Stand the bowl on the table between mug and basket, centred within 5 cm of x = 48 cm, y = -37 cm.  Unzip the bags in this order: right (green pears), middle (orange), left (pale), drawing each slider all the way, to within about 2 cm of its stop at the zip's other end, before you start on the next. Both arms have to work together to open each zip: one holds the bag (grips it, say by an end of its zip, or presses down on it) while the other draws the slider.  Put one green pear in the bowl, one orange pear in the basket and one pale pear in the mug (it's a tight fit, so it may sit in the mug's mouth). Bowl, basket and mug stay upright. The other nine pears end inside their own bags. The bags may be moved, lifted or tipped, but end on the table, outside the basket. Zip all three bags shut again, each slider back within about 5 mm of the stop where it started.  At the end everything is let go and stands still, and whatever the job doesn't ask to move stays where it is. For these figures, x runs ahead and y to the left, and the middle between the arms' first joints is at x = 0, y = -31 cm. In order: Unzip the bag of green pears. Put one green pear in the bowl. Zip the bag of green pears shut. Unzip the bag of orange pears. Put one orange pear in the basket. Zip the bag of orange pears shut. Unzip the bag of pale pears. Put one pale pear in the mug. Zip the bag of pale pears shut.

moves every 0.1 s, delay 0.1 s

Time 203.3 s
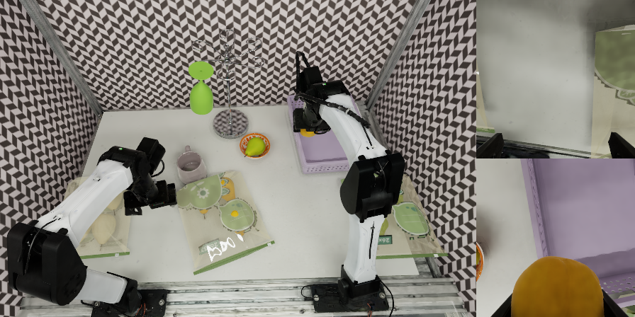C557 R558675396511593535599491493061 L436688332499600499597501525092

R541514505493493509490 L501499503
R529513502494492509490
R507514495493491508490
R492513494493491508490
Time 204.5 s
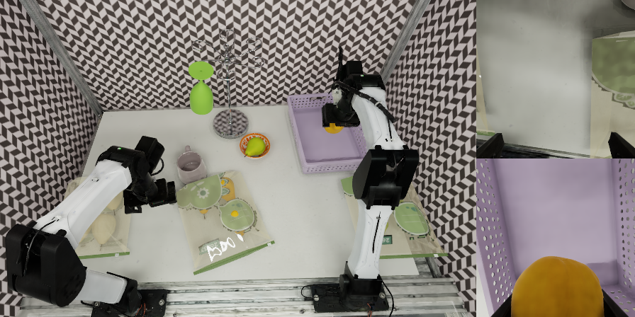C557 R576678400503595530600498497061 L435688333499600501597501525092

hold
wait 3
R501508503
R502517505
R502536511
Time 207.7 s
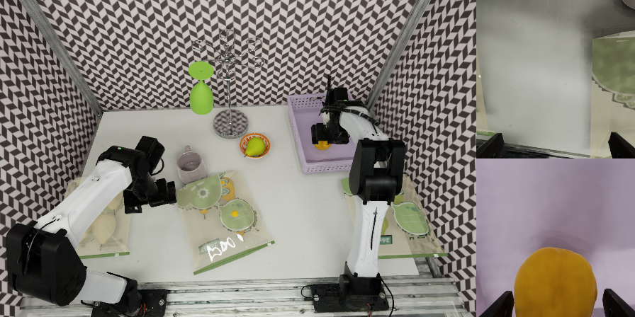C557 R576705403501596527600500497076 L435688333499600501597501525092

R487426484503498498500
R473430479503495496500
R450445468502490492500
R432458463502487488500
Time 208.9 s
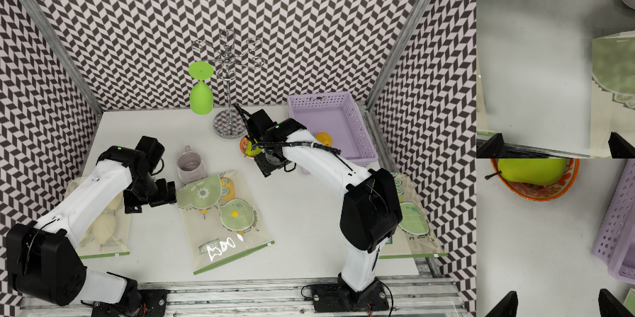C557 R525683364514592536584470545068 L435688333499600501597501525092

R474484436522482485494 L509501501
R480486435523480486494 L519502503500499500500
R489489435523478483494 L543504504500497500500
R494489438524476481500 L563506503500496500500
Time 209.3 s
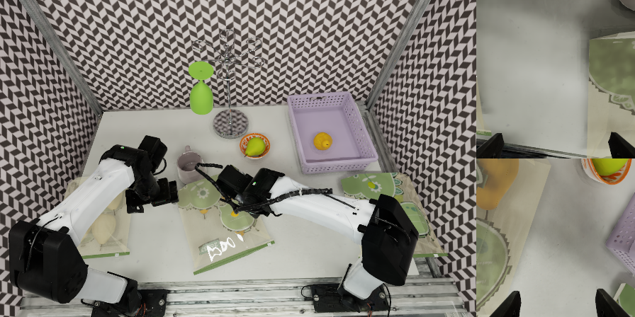C557 R514685338516584552561450562062 L438688333499600500597501526092

R503492444526475481495 L577509498501494499500
R511495447528473480500 L580510494501491499500
R520497455530471484495 L577511485501489499500
R521496460532469488500 L576511480501488499500
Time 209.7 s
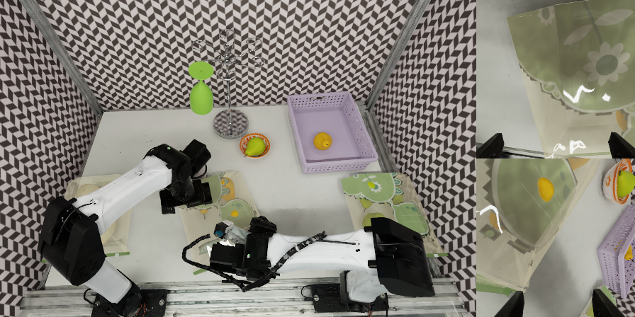C557 R512689314510569572524428566057 L463691333499600500597501525092

R520499468532468495495 L561513478500489499500
R514500473531468502500 L547514479500490499500
R508500482526472508500 L525518487500491499500
R502498486522477512500 L512522494501493500500
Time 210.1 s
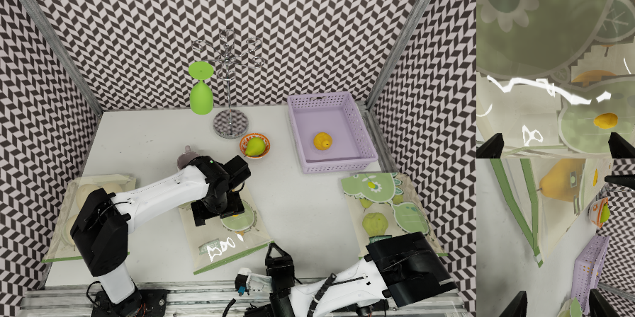C557 R521696301486548587489413547052 L483696326500600500595501531092

R496491494515486513500 L499527493498496503500
R492486498509493512500 L490533487494499508500
R492485502506498510500 L491527488494506507500
R494486502505499507500 L492526488494513507500
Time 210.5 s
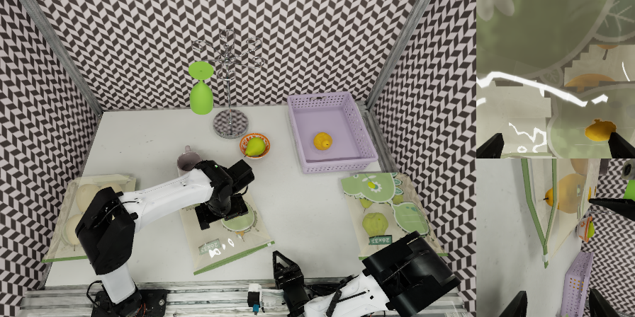C557 R522698298470538588487407536052 L484699327500600501593499536092

R497486502505499506500 L490529486493515508500
R498487503505499505500 L487532485492516509500
R498488502504499504500 L481538482491513512500
R499491502503500502500 L476545479489510515500
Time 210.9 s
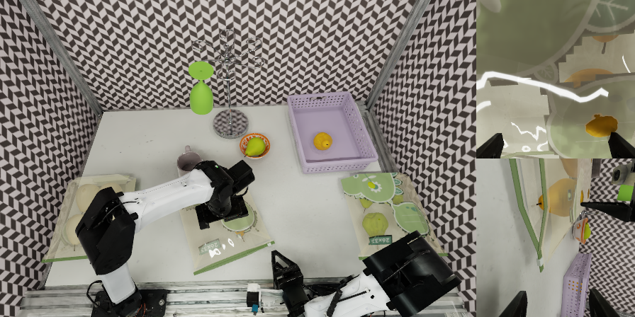C557 R521696298468535588492406534052 L484699326501600499596500529092

R501495501 L476544480490508515500
R501498500 L476543481490507515500
L477542481490507514500
L477542481490507514500
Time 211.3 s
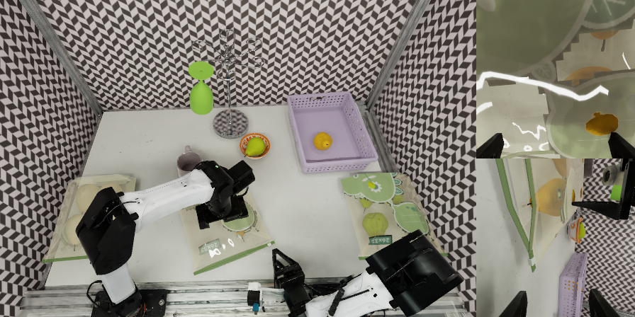C557 R521694299468532589493405531052 L485699325501600499596500528092

R498501499 L477542481490507514500
R499501499 L477542481490507514500
L477542481490507514500
L477542481490507514500
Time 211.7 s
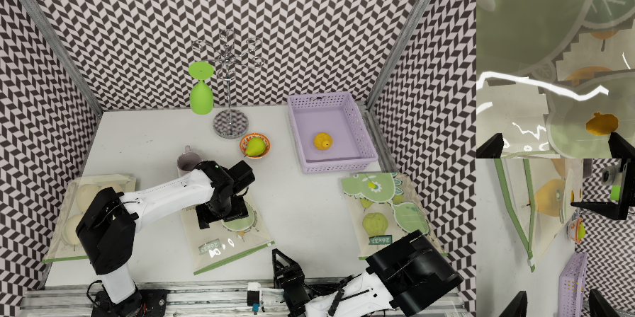C557 R521694299468532589493405531052 L485699325501600499596500528092

L477542481490507514500
L477542481490507514500
L477542481490507514500
R501507503500500499495 L477542481490507514500
R501513505500501498495 L477542481490507514500
R503526512501503496493 L477542481490507514500
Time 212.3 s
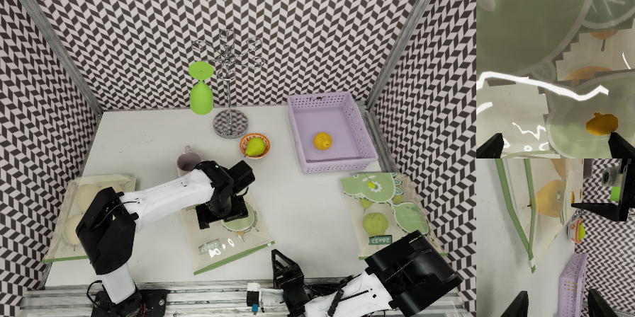C557 R521694298468532589493405531049 L485699325500600499596500528092

R505537517502505494493 L477542481490507514500
R505535517501505496493 L477542481490507514500
R500528512501504499494 L477542481490507514500
R493514512500502503494 L477542481490507514500
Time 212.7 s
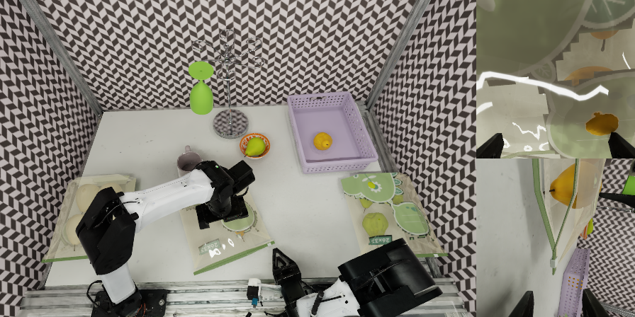C557 R523704303475532591486405529039 L485699325500600499596500527092

R489507515500501503500 L477542481490507514500
R489502519500500503500 L477542481490507514500
R485498519500499504500 L477542481490507514500
R485496512500498504500 L477542481490507514500
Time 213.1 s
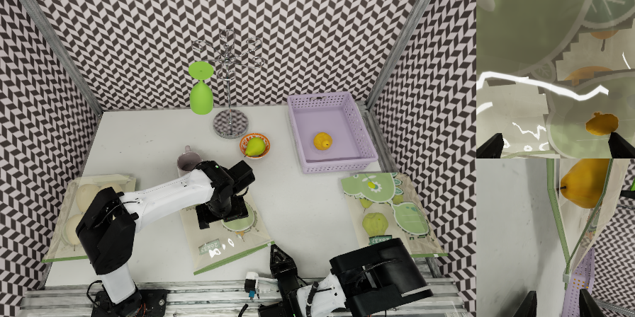C557 R522708308477533592485406530035 L485699325500600499596500527092

R487496506500498504500 L477542481490507514500
R490496501499498504495 L477542481490507514500
R495498501499499503495 L477542481490507514500
R498499501499500503493 L477542481490507514500
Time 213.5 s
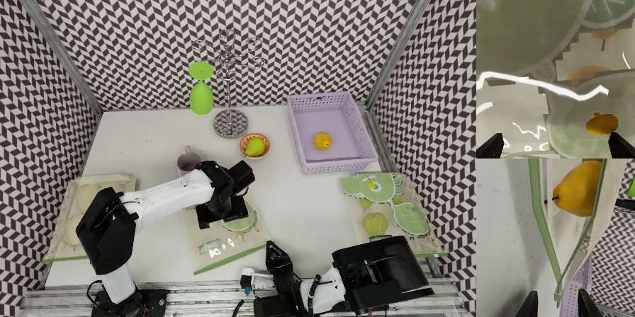C557 R519707310476531592485405528032 L485699325500600499596500527092

R499499501499500503493 L477542481490507514500
R500500501499500503493 L477542481490507514500
R500500501499500502493 L477542481490507514500
R500501501499500501493 L477542481490507514500
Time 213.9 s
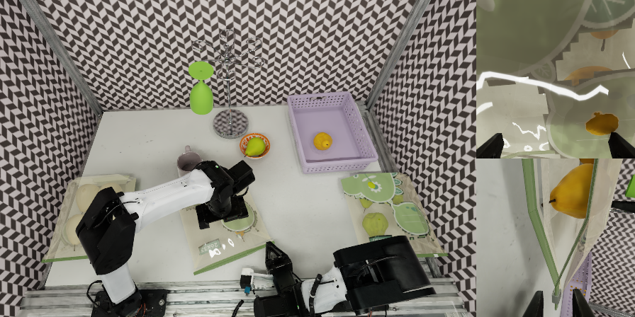C557 R519707310475531592487405528022 L485699325500600499596500527092

R500501500499500500493 L477542481490507514500
R500501500499500500493 L477542481490507514500
R501501500499500500493 L478542481490507514500
R501500500500500500495 L477542481490507514500
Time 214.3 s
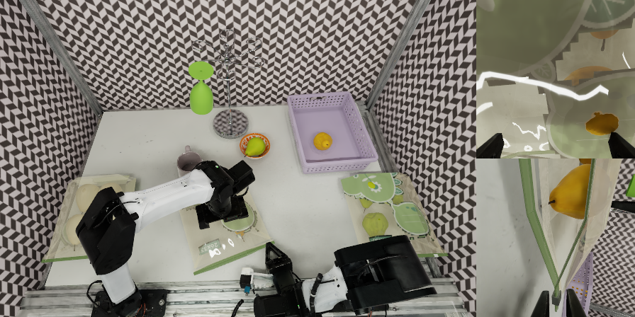C557 R518707310474532591488405529012 L485699325500600499596500527092

R501500500500500500495 L477542481490507514500
R500499500501500500495 L477542481490507514500
R500499500501500500495 L478542481490507514500
R500499500501501500495 L477542481490507514500
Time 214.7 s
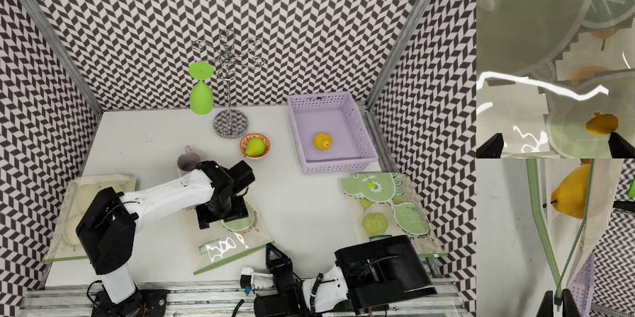C557 R519707310474532591488405530007 L485699325500600499596500527092

R500499500501500500495 L477542481490507514500
R493499500501500500506 L477542481490507514500
R486499500 L477542481490507514500
R486499500 L477542481490507514500
R488499500 L477542481490507514500
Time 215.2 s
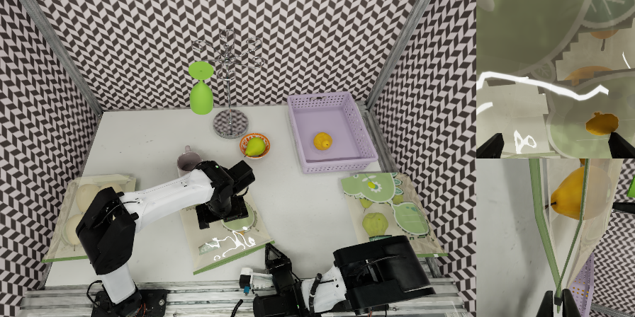C557 R517707310474532591488405530007 L485699325500600499596500527092

R493499500 L478542481490507514500
R494500499 L478542481490506514500
R494500499 L477542481490506514500
R494500499 L477542482490506514500
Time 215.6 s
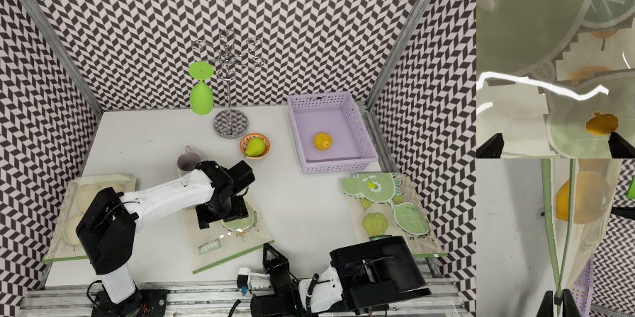C557 R516707310474532591488405530007 L484699325500600499596500527092

R496500500 L477542481490506514500
R498500500 L478542481490507514500
L478542481490507514500
L477542481490506514500
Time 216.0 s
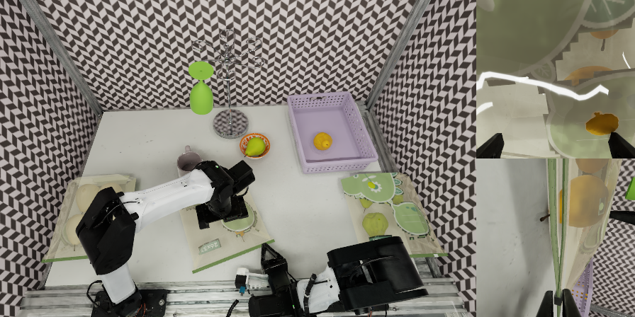C557 R515707310474531591489405529007 L484699325500600499596500527092

L477542482490506514500
R491500498500500499490 L477542481490506514500
R482500496 L478542481490507514500
R468500491 L478542481490507514500
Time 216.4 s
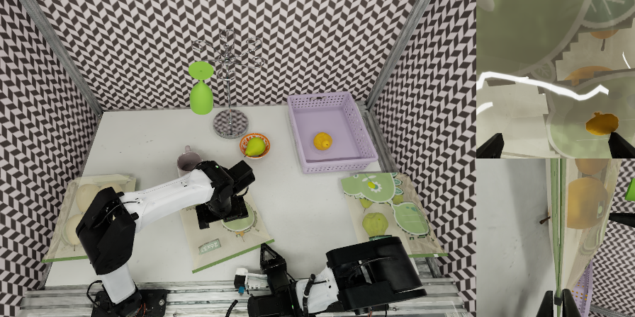C557 R513707310474531591489405529007 L484699325500600499596500527092

R461500487 L477542481490506514500
R454500485 L478542480490506514500
R452500483 L478542480490506514500
R452500483 L478542480489506514500
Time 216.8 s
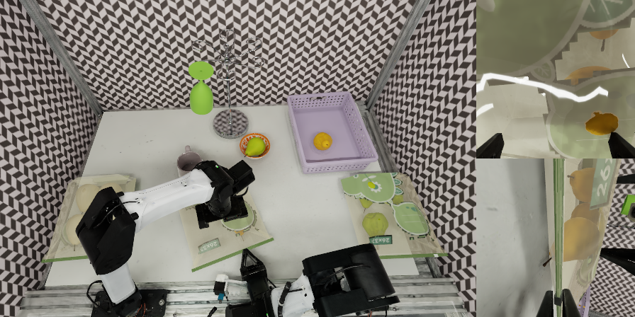C557 R499707305474531591489405529007 L484699326500600500596500527092

R453500482 L478542479489506513500
R454500483 L479542479489506513500
R454501483 L479542479489506513500
R462501485 L479542479489506513500
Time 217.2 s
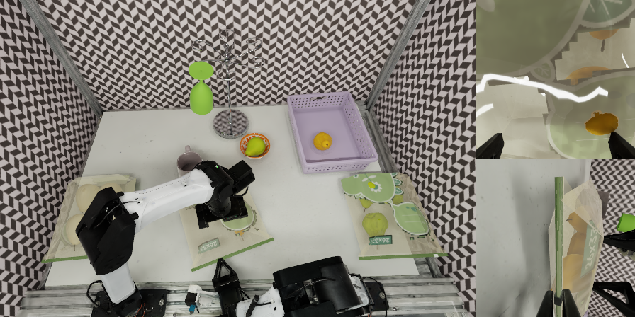C557 R481707298474531591489405530007 L484699326500600500596500526092

R468501487 L479542479489506513500
R478501491 L479542479489505513500
R482501492 L479542479489505513500
R490502494 L479542479489505513500
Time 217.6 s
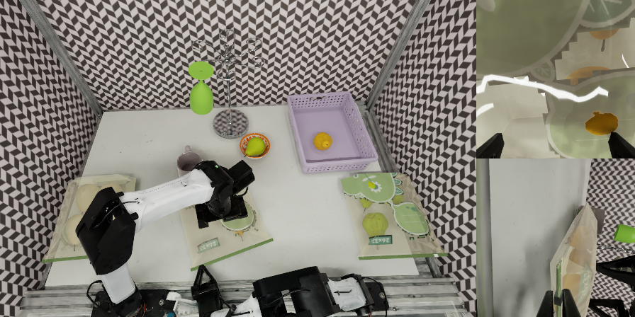C557 R469707295475531592489405529007 L484699326499600500597501525092

R493502494 L479542479489504513500
R495502493 L480542480489503513500
R495502493498498498494 L480542480489503513500
R495502493498498498524 L480542480489503513500
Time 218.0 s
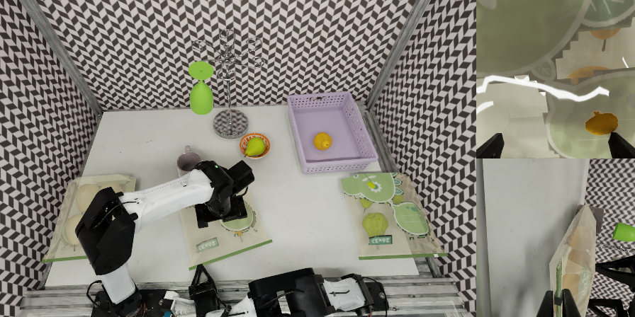C557 R468707295477530593490405529007 L484699326499600500597501524092

R495502493499498498524 L480542480489503513500
R496502493499498499518 L480542480489503513500
R501504495 L480542480489503513500
R504505499 L480543479489503513500
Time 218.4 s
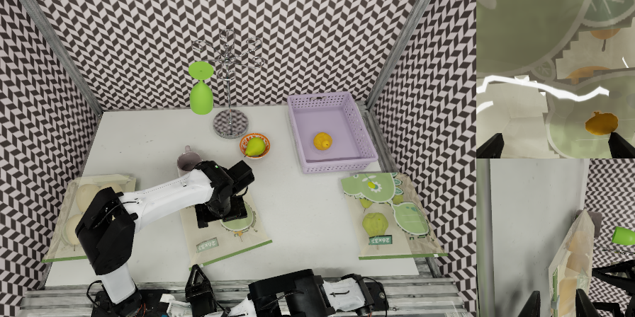C557 R466706293475531592490405529029 L484699326499600500597501524092

R505504501 L480542480489503513500
R505503502 L480542480489503513500
R505502502 L480542480489503513500
R507501495 L480542479489503513500
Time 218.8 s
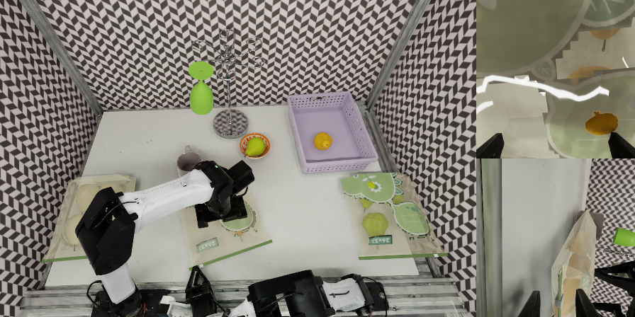C557 R466707293475531591488405529029 L484699326499600500597501524092

R507499487 L480542479489503513500
R511492481500501500505 L480542480489503513500
R514485479500500501505 L480542480489503513500
R521471489499501502514 L480542480489503513500
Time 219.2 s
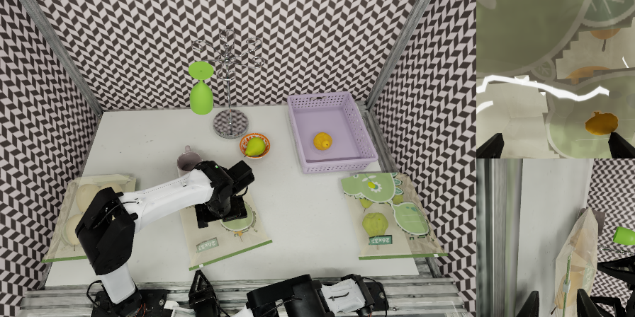C557 R469707289475532591486405529032 L484699326499600500597501524092

R526461500500502502511 L480542480489503513500
R524456506499502503511 L480542480489503513500
R519456506499502504506 L480542480489503513500
R511470504499501504500 L480542479489503513500
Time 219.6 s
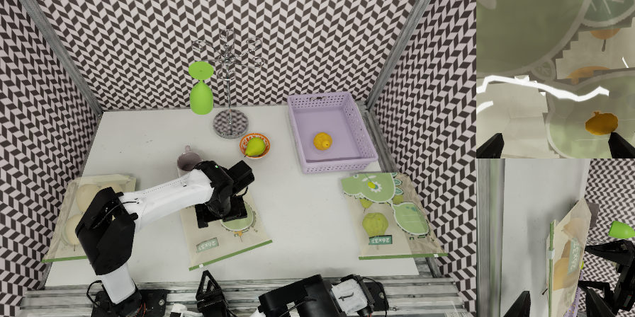C557 R475700288476532592486405529048 L484699326499600500597501524092

R507483502 L480542479489503513500
R505490501 L480542480489503513500
R503490501 L480542480489503513500
R501489501 L480542480489503513500
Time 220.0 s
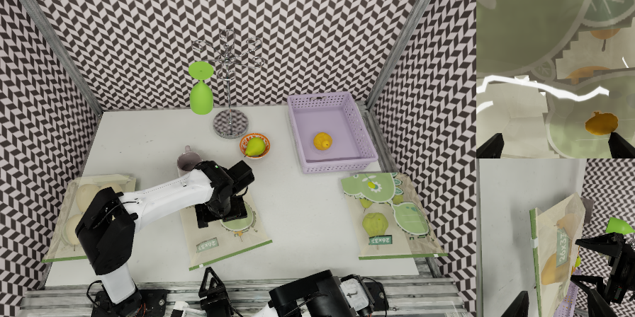C557 R477697288476532592486405529049 L484699326499600500597501524092

R501489500 L480542480489503513500
R501489500 L480542480489503513500
R500491500 L480542480489503513500
R500496500 L480542480489503513500
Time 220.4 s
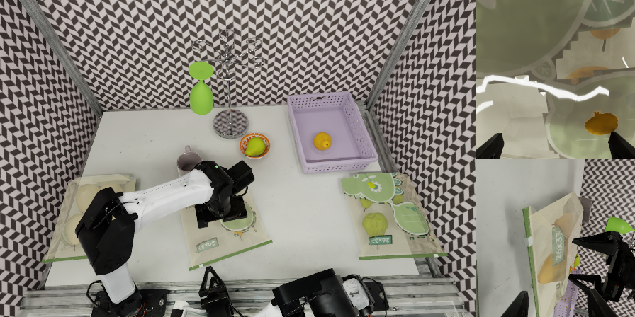C557 R478695288476532592488405530049 L484699326499600500597501524092

L480542480489503513500
L480542479489503513500
L480543479489503513500
L486533484492503510500
L491524488494503507500
L497512493497503503500
L503500498500503499500
R497496505494502501500 L502486499
